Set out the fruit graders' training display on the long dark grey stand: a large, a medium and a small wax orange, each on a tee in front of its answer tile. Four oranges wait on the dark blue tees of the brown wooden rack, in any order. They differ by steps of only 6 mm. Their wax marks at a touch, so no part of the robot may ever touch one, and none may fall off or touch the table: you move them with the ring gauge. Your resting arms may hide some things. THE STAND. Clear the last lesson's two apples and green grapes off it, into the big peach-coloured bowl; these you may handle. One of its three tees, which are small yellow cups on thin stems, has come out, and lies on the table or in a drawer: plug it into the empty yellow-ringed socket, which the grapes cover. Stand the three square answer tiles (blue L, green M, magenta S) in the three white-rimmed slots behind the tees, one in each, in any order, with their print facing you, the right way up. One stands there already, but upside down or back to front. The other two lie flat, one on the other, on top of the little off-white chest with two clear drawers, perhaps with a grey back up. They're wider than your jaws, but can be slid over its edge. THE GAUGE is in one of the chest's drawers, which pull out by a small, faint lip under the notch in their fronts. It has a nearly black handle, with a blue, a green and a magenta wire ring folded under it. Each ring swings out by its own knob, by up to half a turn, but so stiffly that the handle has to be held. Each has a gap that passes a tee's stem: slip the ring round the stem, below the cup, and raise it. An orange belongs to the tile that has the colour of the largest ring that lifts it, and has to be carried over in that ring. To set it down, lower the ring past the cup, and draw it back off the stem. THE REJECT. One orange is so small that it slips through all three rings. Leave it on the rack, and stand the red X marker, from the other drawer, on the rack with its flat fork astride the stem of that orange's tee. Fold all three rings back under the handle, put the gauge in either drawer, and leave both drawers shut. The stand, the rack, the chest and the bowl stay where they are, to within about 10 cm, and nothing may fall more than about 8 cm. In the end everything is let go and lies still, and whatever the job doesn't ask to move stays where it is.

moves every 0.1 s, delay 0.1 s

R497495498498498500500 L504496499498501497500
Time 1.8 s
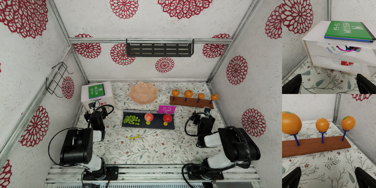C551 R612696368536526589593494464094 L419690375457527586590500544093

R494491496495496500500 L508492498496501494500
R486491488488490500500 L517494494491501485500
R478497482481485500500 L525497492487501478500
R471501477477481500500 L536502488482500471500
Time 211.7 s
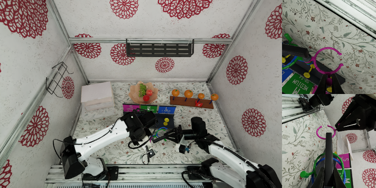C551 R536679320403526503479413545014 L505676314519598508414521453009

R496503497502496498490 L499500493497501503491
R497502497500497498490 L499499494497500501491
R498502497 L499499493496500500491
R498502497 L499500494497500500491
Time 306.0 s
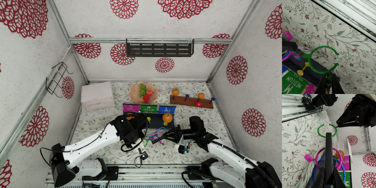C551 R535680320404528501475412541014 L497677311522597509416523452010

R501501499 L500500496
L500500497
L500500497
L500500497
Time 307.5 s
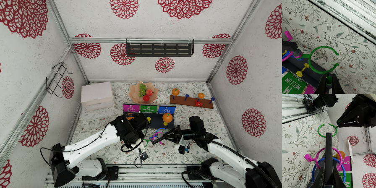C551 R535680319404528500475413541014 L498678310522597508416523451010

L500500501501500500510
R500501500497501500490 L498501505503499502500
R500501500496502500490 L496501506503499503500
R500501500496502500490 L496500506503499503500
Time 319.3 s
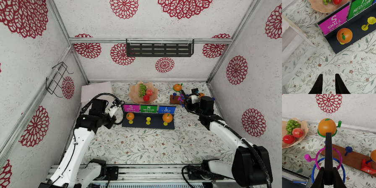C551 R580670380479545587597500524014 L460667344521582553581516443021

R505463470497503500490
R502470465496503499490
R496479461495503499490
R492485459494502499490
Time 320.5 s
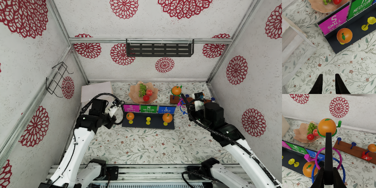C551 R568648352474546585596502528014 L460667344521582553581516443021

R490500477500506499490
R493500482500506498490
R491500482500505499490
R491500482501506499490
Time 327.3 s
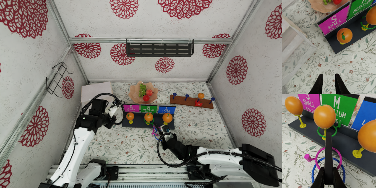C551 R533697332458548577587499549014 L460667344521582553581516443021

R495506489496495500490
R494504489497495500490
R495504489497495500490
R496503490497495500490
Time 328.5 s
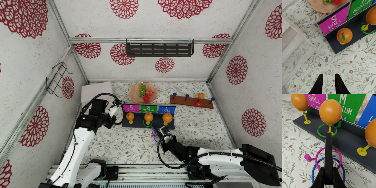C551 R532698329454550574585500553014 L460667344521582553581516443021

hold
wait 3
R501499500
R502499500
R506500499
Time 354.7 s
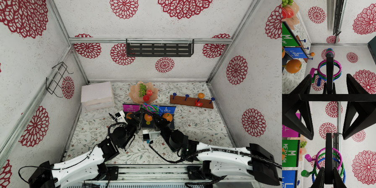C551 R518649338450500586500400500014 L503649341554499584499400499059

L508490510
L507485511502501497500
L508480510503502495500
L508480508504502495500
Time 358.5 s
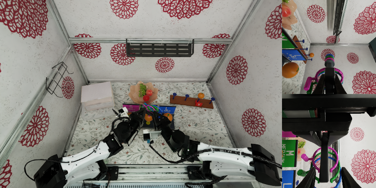C551 R519647337450499587501400499044 L507649347555499584499400499014

R518518478497503496500 L495497501497500498490
R525525486492505497500 L487494503493500497490
R531531493487507500500 L480491504489500495490
R547536503480511505500 L470489507485498494490
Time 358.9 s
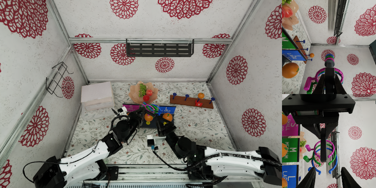C551 R523646330450498586504400500044 L506649348555501584498400502014

R557541509474515510500 L465493508481497494490
R568544512469517515500 L460504510476495496490
R574546515465520519500 L458512510473494498490
R572546513462520522500 L457519509470493500490
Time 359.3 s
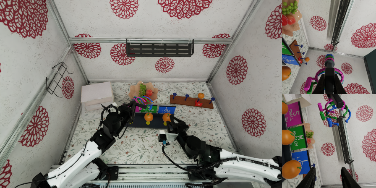C551 R543649333462509592524405519044 L491640354547508588488402515014

R565544510460518526500 L457523507469492500490
R557537507459518529500 L457525505468491500490
R551536505458518531500 L457529504466490501490
R542536503458518533500 L457532503465490501490
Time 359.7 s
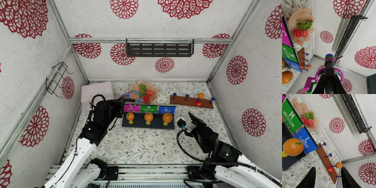C551 R568654339482529594558426534044 L475640359535529589483409537014

R536535503459518535500 L457533502464489500490
R527535504460518535500 L458534502463490500490
R522533504461519536500 L459535501462490500490
R515527504467517533500 L461537501462491500490
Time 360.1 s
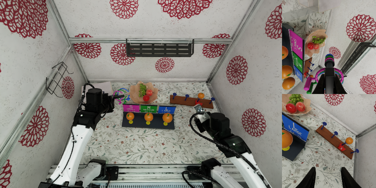C551 R584658344494552585584457532044 L461644364524552582477421557014

R511522504472516530500 L463540500462493501490
R505517501479511522500 L465541500462495502490
R501512500485507516500 L465541500463496503490
R497508497491503510500 L466541499465499504490
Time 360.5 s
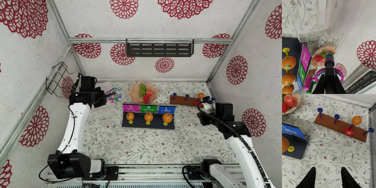C551 R593664349493573568598492519044 L445652371514579560468446578014

R495507495493501506500 L467541497466500506490
R495507494495500504500 L470540495469502507490
R496507495495499503500 L472538493471503508490
R496507495496499503500 L474535489473504509490
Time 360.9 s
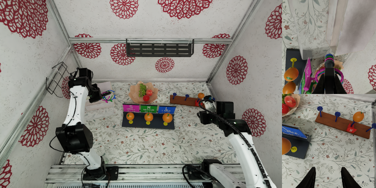C551 R593664349491574566599497517044 L435662378510592537468467589014

R496507496496499503500 L475531487475505510490
R497506496496499502500 L479527484478505509490
R498505497497500501500 L482525482480505509490
R499503498 L486522479482503507490
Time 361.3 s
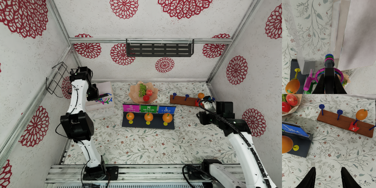C551 R592665348489576565598499518044 L428668381505597524472478594014

L489519479484503506490
L493515480486502504490
L495511482488501503490
L496509483490501503490
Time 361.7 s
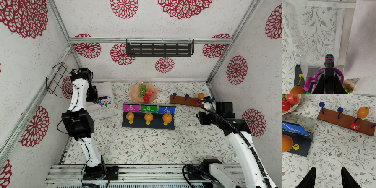C551 R592666347489577563598500517044 L425672379501599515475485596014

L497508484491501502490
L497509484491501502490
L497509484491500502490
L498508485491500502490
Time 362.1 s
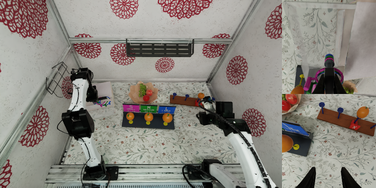C551 R592666347489577563598500517044 L425672379500599515476486596014

L498508488493500501490
L499507492495500500490
L500504496
L500502499
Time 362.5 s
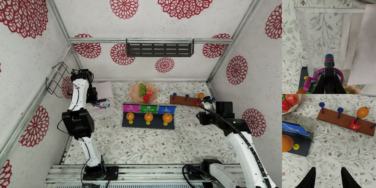C551 R592666347489577563598500517044 L424674376499600508476492597014

L501501500
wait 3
L501500502
L500500503
L500500505
L500501507
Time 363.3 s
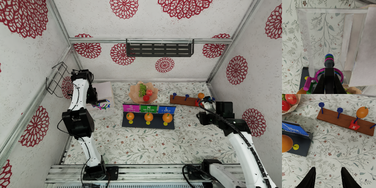C551 R592666347489577563599500517044 L424675375499600507476493597014

L500502510
L500501512
L500502512
L500504512501500499490
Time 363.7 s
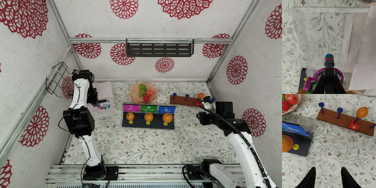C551 R592666347489577563599500517044 L424677376499600505476495597014

L500510511
L500515511501500499490
L501520508500500499490
L501522507
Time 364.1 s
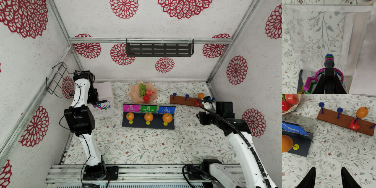C551 R592666347489577563599500517044 L424681378500600503476497597014

L501519507500500499490
L501516507
L501513508501500500490
L501512506
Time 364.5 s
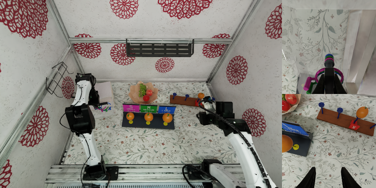C551 R592666347489577563599500517044 L424687378500600500476500597014

L501511506
L501508505
L501507505
L501507505501500500490
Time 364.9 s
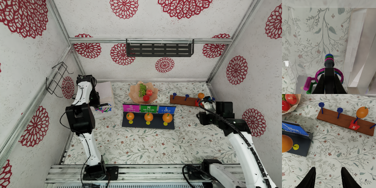C551 R592666347489577563599500517044 L424690378501600500476501597014

L501507505
L501506504
L501506504
L501504504
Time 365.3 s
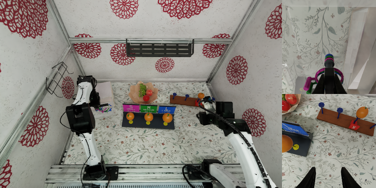C551 R592666347489577563599500517044 L424692378501600499476501597014

L501503504
L501502504
L501502503
L501502503
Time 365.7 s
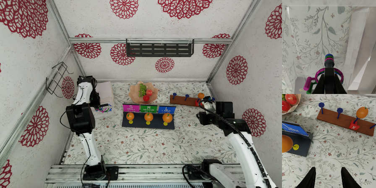C551 R592666347489577563599500517044 L424692378501600500476501597014

L501502503
L501501503501500500519
L501501502501500499519
L501501501500500499516
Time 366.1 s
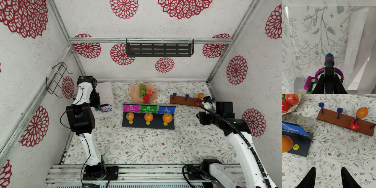C551 R592666347489577563599500517044 L424692379500600500476500597015

hold
hold
hold
hold
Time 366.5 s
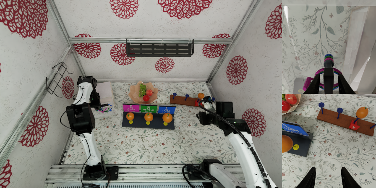C551 R592666347489577563599500517044 L424693379500600500476500597031

L501499500
L501499500
hold
hold
hold
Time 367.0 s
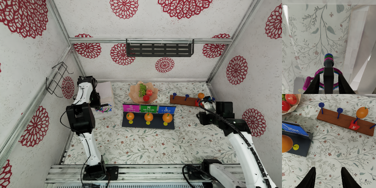C551 R592666347489577563599500517044 L424693379501600500476500597031

L500495501500500500510
L500491501501500501510
L500484502501500501506
L500478501
L499474500502502501500
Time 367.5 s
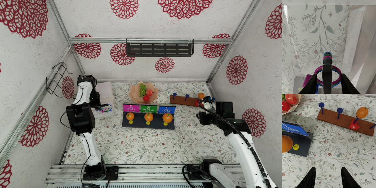C551 R592666347489577563599500517044 L424691380501600501476499597041

L499475498503505502500
L499476493508514504500
L498471492514522507500
L499464483522532513500
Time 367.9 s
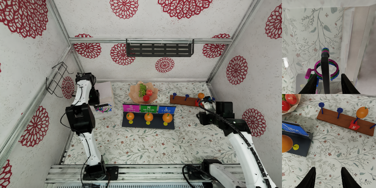C551 R592666347489577563599500517044 L424686380501600503483497598041

L498457479529538517500
L499461477533542523500
L499466482534544527500
L498476489534544531500
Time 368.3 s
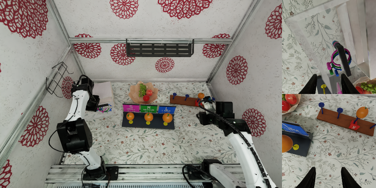C551 R592666347489577563599500517044 L426679368497598520513480597041

L498480495534543535500
L497484502535540539500
L497483507536538542500
L497484515537534544514
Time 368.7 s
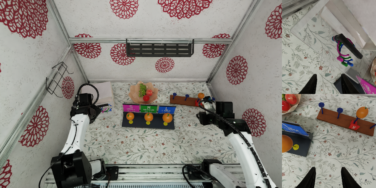C551 R592666347489577563599500517044 L427680357488585551561466571041

L497485519537531546514
L499491520534526544519
L500494517532522541512
L501491515528516534514
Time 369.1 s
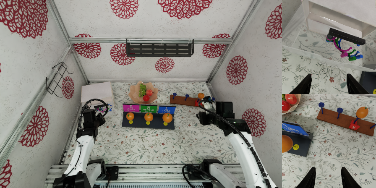C551 R592666347489577563599500517044 L429687355483568571587477543059

L501487513525512528508
L498477520522507520505
L495474525520504513500
L491473537517502508500
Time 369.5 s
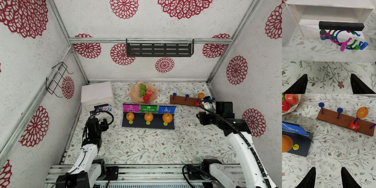C551 R592666347489577563599500517044 L430696356481554582597497525073

L489474544515501506500
L486474555513501505500
L483466564515500504500
L482462568516500504500
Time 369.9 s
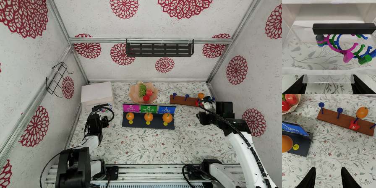C551 R592666347489577563599500517044 L428701365480556581597501523073

L483463566516500503500
L484464559516500503500
L486465552515500503500
L489466541514500503500
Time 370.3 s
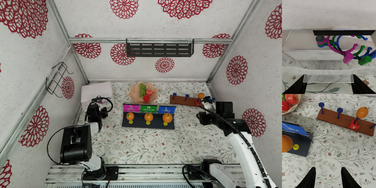C551 R592666347489577563599500517044 L424700382480555581597501524073

L491467533514500503500
L507470470513500502500
L522473411512500502500
L525475398511500502500
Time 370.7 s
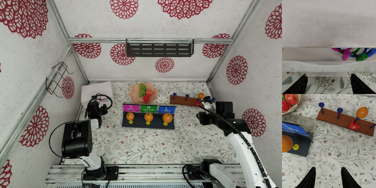C551 R592666347489577563599500517044 L424700381480553582597501523073

L520470426513500502500
L508478471509499501500
L502495487503498500500
L499504495
